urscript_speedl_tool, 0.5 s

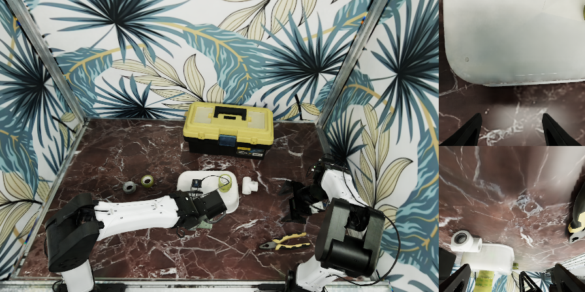R 241 798 375, -50 86 7, -3 7 -100, 89. L -60 813 347, 0 90 44, 100 3 -5, 70. Camera 883, 2 78 62, 100 -3 0

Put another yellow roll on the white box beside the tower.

speedl(in_tool([0.000, 0.000, 0.000, 0.00, 0.00, 0.00]), a=5) # right
rq_move(0) # right
speedl(in_tool([-0.001, -0.263, 0.028, -0.12, -0.11, 0.13]), a=5) # left
rq_move(57) # left
